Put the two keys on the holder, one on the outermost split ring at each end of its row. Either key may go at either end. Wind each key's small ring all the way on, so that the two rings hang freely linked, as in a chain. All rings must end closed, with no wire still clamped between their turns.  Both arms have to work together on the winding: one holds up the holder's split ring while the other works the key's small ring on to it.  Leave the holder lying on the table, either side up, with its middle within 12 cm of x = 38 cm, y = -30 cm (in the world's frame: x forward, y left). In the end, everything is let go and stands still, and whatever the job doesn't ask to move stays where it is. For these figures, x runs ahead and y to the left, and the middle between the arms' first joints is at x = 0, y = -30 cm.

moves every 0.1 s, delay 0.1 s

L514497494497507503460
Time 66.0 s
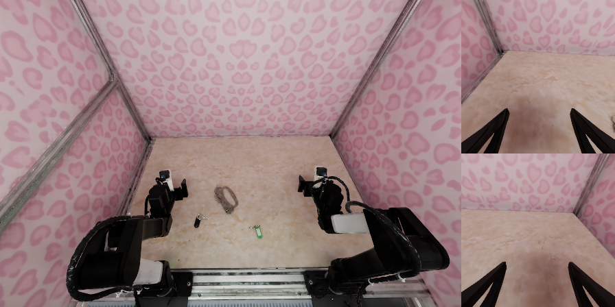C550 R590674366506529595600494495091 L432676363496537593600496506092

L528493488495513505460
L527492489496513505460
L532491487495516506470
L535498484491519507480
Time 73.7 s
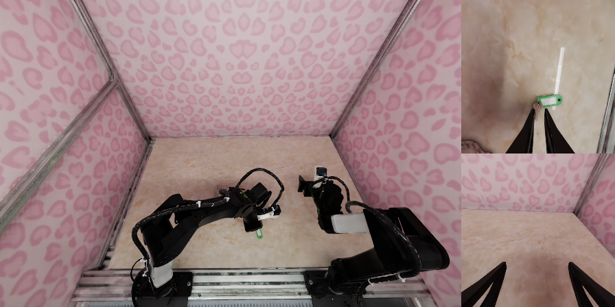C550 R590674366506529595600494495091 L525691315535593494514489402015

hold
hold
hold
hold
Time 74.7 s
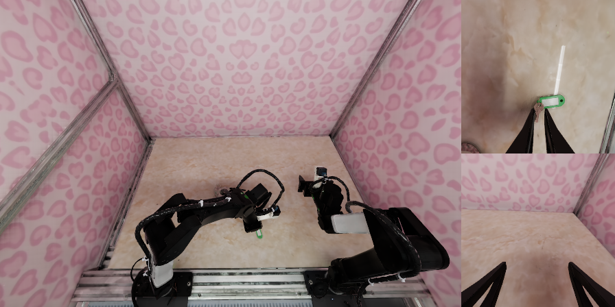C550 R590674366506529595600494495091 L525693315533594494514488402015

L504501502
L503501502
L503501501
L503501501
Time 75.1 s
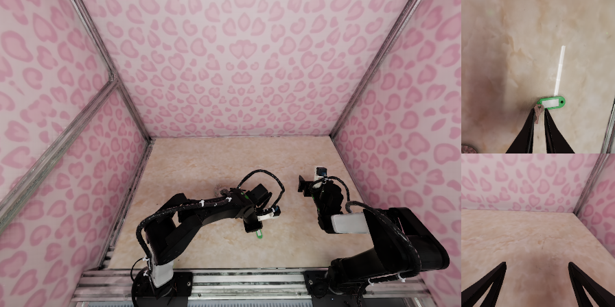C550 R590674366506529595600494495091 L525693315534594494514489402015

L502501501
hold
hold
L499501499
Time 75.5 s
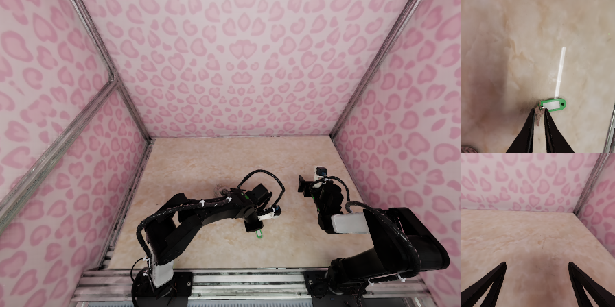C550 R590674366506529595600494495091 L526693316535593495514489402015

L499501498
L499501498
L499501499
L498501499
L498501499
L498501499
hold
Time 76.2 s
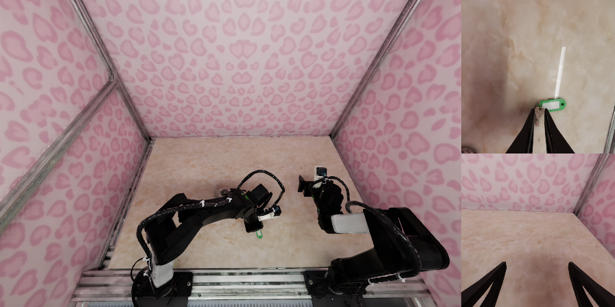C550 R590674366506529595600494495091 L526693315535594495514489402015

hold
hold
hold
L499499500
hold
hold
hold
L500498501
L500498501
L500498500
L500498500
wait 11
L500499500500500499495
L500499500500500499495
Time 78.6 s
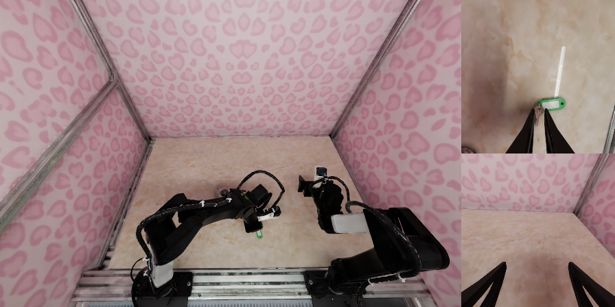C550 R590674366506529595600494495091 L525693315535594495514489402012

L501500499500500500493
L502499500500500499494
L502499501500500499495
L502499501
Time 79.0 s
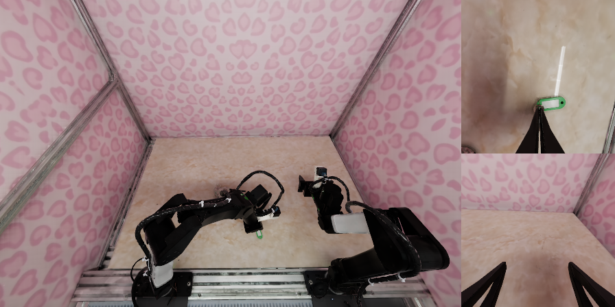C550 R590674366506529595600494495091 L525693315535594494514489402002

L502499500
L502499500
L502499501500500499504
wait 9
R500500500500500500460 L499488500
R500500500500500500460 L498475500
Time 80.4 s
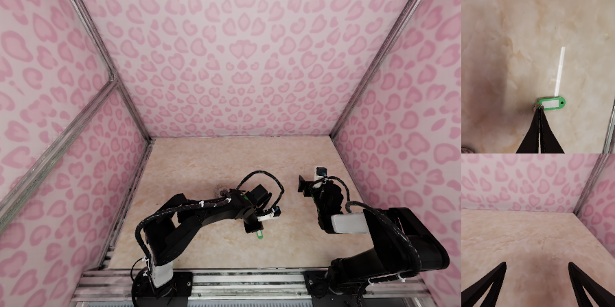C550 R590674366506529595600494495072 L525693315535593494514489402001

R500500500500500500460 L498471500
R500500500500500500471 L499472500
R500500500500500500481 L493470500504496500500
R500500500500500500495 L487466500508491499500
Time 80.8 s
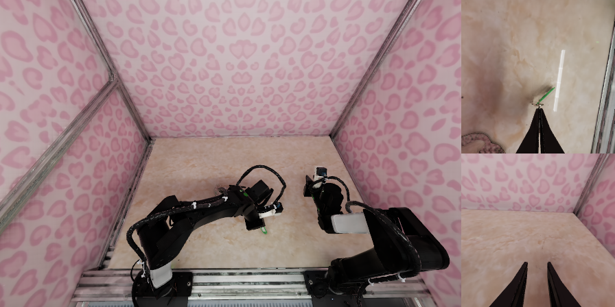C550 R590674366506529595600494495024 L526684316538592496514490401001

L487469501509490499500
R486497495495498499500 L479472505509490500500
R472495491489496498500 L473481508507491502500
R469491490488496497500 L470489508505491504500
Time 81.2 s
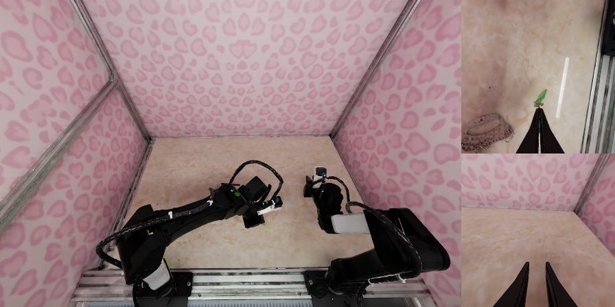C550 R587675364504534594600493498024 L524671317545589508520499402002

R467489490486497497500 L466488511505491504500
R470497487482499496500 L463486513506491503500
R474503486481500496500 L465490512506492503500
R474502484481500495500 L463490512506492503500
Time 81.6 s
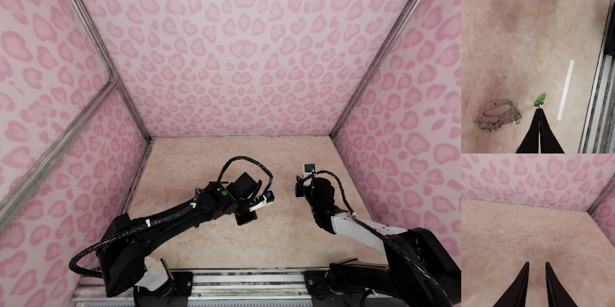C550 R573669362497544590599491508024 L515664320546587516528503404002

R474501483480500495500 L462490513506493503500
R475499484483500495500 L464493512506494504500
R474496483483500495500 L463493513507494503500
R474497481482500495500 L462493513507495503500
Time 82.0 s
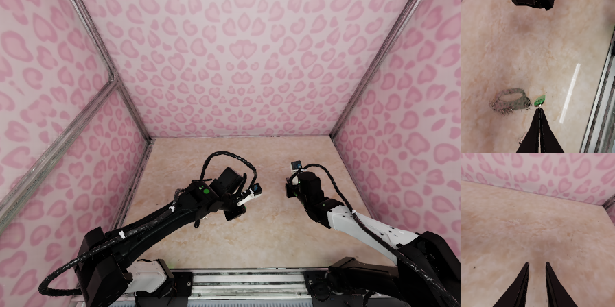C550 R562668359494558581598489515024 L506658324547585525535508407002

R476497483483500495500 L464496512506495504500
R474502482482500494500 L464494513506495503500
R474508480480500493500 L464494513506495503500
R476508481482500493500 L466496512505495503500
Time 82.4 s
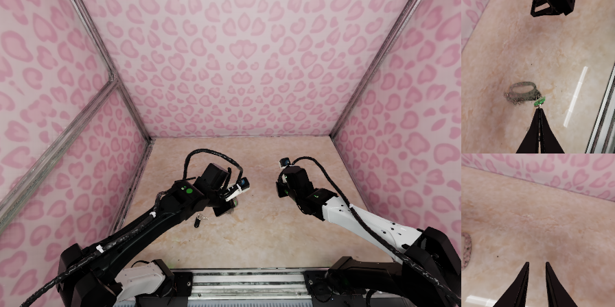C550 R548666354491571570597489523024 L494652329545582535542515411001

R475506481482500493500 L467494512505496502500
R474507480482499493500 L467494511505497501500
R476506482484499493500 L470496510504497501500
R474508481483498493500 L470495510504497501500
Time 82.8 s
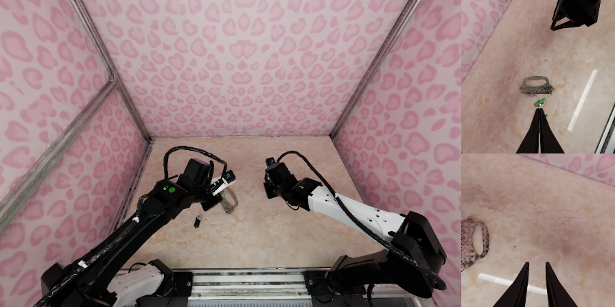C550 R538666351492580560595489528024 L484648334544579543548520415001

R472510479481498493500 L470494511505497500500
R474509480482498494500 L472495510504498500500
R472512477481497494500 L472493512504498500500
R472513475480497494500 L473493513505498500500
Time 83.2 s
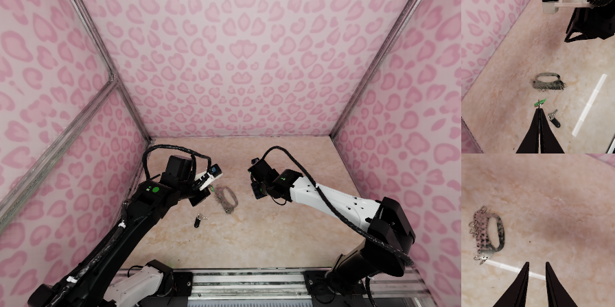C550 R525668348493589545594490534024 L474644338542575551554524419001

R475512478482497494500 L475493513504498500500
R473514476481496494500 L475488515506498499500
R474516475480496493500 L475485517507498498500
R476514477482496493500 L477484517507498498500
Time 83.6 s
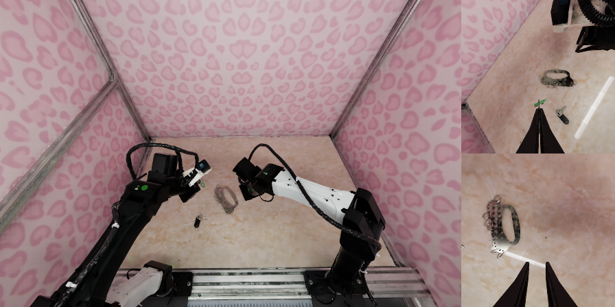C550 R515671345493594533592493539024 L465643342540573555559525423001

R475516475481495493500 L477480520509499498500
R477515473481495492500 L478480521509499498500
R478513475481496493500 L478481523509499498500
R489510477485497493500 L488486519507500499500
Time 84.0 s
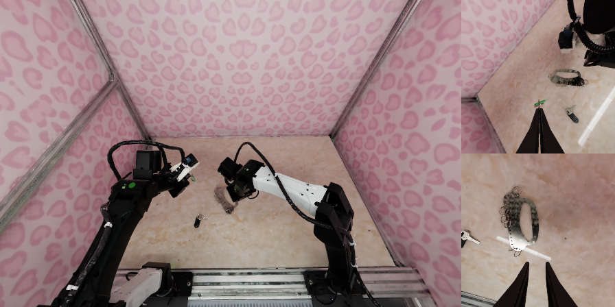C550 R503675342493598519589497545024 L456638346538569562564529428001

R496509478486498492500 L491489517506501499500
R498507480487498493500 L491490516506501499500
R494507482488498493500 L489489517506500499500
R496509481489498493500 L490489517506500499500
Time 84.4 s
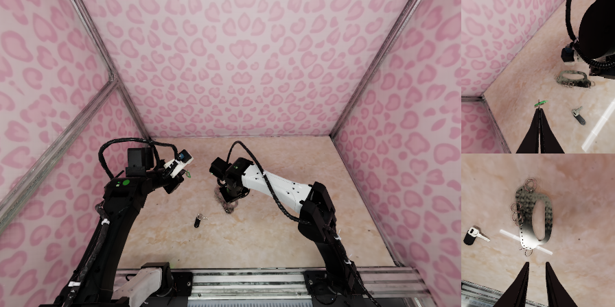C550 R498677340494599511588500547024 L452637349538566564565530430001

R499508481490498493500 L493490515505500499500
R502507482490498493500 L494491514505500499500
R502505484491498494500 L494492514505500500500
R501505485492498494500 L493492514505500500500
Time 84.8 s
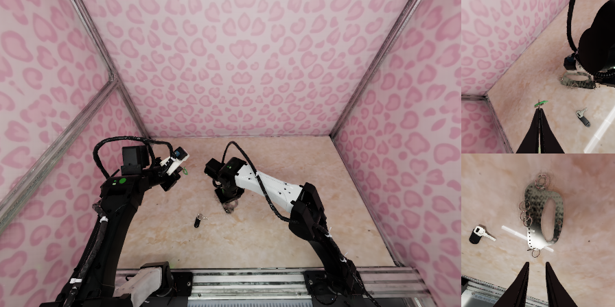C550 R494678338495600505587502549024 L450635351538564566566531432001

R501506484492498493500 L493492514505500500500
R503505484492498493500 L494492513504500500500
R506505485493499494500 L497493511504501500500
R510504486494499494500 L499494510503501500500
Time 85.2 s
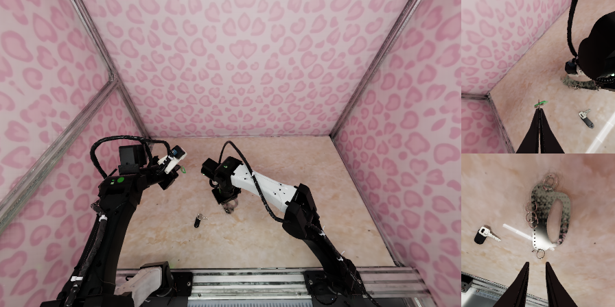C550 R492679338495600503587503549024 L449634352538563567567531433001

R510503488495499494500 L499495509503501500500
R510503489495499494500 L499496509503501501500
R510503489495499494500 L499496509503501501500
R508503490496499495500 L499496508
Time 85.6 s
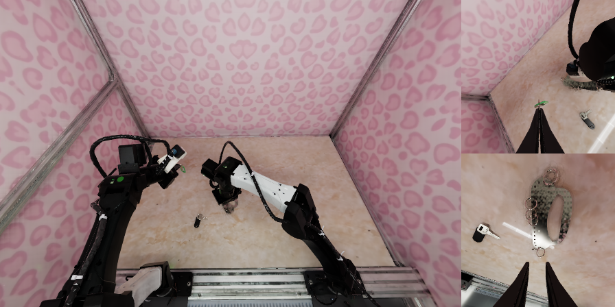C550 R493679336498600500587502550024 L449634353538563568567532433001

R505503493497500496500 L499497505
R503502495 L499498503
R502501498
hold
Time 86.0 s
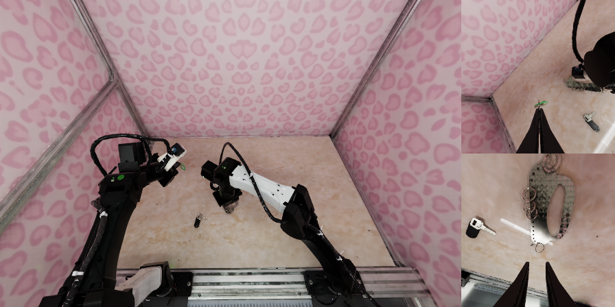C550 R495680334501600498587500550024 L448633354538562569566534433001

hold
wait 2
R502502499501508504491
R504504497501515507491
R505503495501521510495
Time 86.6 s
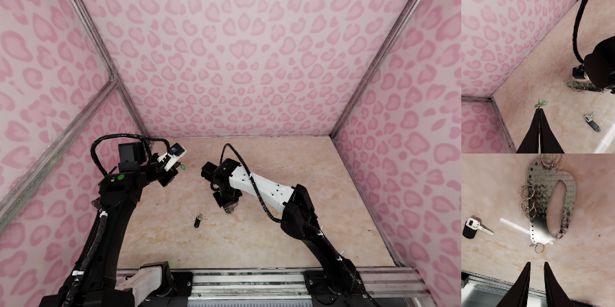C550 R497685332504600495589499546016 L448633354538562569566534433001

R499491501504525515500
R494484504507527518500
R494485505507528519500
R496490505506528518500
